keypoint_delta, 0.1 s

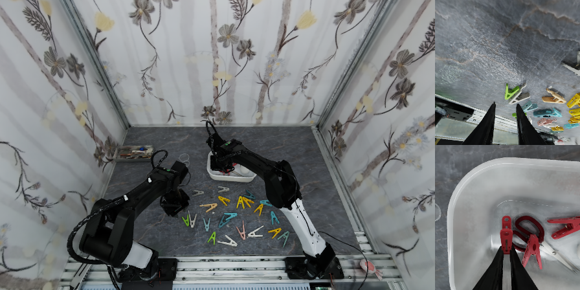R 6 854 556, -16 95 27, 99 15 7, 11. L -152 827 321, 11 99 -13, 75 0 66, 31. Camera 891, 0 77 64, 100 0 0

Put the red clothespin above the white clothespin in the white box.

R502502502505500504482497503 L500500500496500497503500503
